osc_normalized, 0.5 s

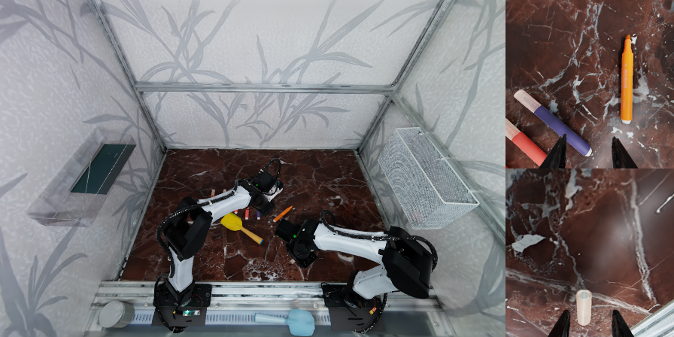R 123 -124 30, -2 -3 -100, -81 -59 4, 38. L 328 -5 75, 28 -31 -91, -75 -66 -1, 41. Camera -112 59 884, 63 0 -78, 0 -100 1

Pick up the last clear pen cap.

[0.006, 0.004, -0.124, 0.002, 0.002, -0.016, 0.18, 0.000, 0.000, 0.000, 0.000, 0.000, 0.000, 0.10]
